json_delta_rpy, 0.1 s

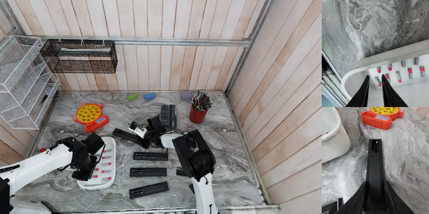R 401 16 20, 27 72 -64, 94 -35 1, 40. L 189 204 59, -1 8 -100, 99 -15 -2, 27. Camera -86 -97 879, 64 -1 -77, 2 -100 3

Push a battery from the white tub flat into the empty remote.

{"right": {"grip": 0.30}, "left": {"position": {"x": -0.3, "y": 0.2, "z": -5.5}, "rotation": {"roll": -0.1, "pitch": 0.0, "yaw": -0.1}, "grip": 0.28}}
